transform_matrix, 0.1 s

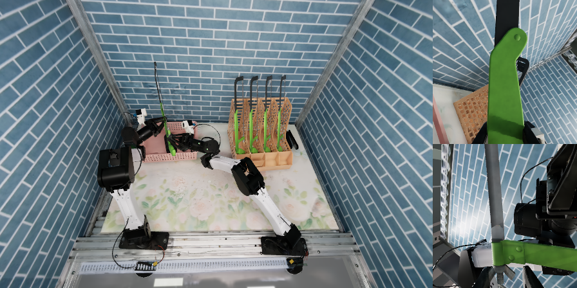R 370 223 263, -11 88 47, 29 48 -83, 33. L 494 279 254, 68 -71 19, -43 -18 88, 28. Camera -148 34 882, 63 -2 -78, 3 -100 5
right matrix: 0.951 0.290 -0.108 0.370 -0.046 0.478 0.877 0.223 0.306 -0.829 0.468 0.263; gripper: 0.033
left matrix: 0.590 -0.433 0.682 0.494 0.686 -0.178 -0.706 0.279 0.427 0.884 0.191 0.254; gripper: 0.028

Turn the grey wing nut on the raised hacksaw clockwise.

right matrix: 0.953 0.287 -0.095 0.374 -0.059 0.483 0.874 0.222 0.297 -0.827 0.477 0.265
left matrix: 0.596 -0.392 0.701 0.501 0.707 -0.159 -0.689 0.280 0.382 0.906 0.182 0.246; gripper: 0.000
